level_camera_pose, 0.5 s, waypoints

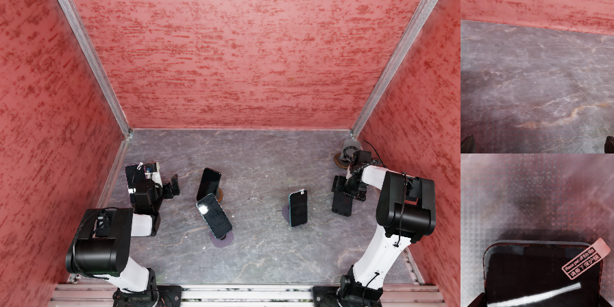R 469 865 498, 11 96 26, 93 -1 -38, 72. L -255 776 511, 1 35 94, 99 -10 2, 95. Camera 881, 0 78 63, 100 0 0
R617716375511596526593499462072 L436694378501535594599490502095

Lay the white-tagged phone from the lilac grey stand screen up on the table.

R617715375511596526593500462089
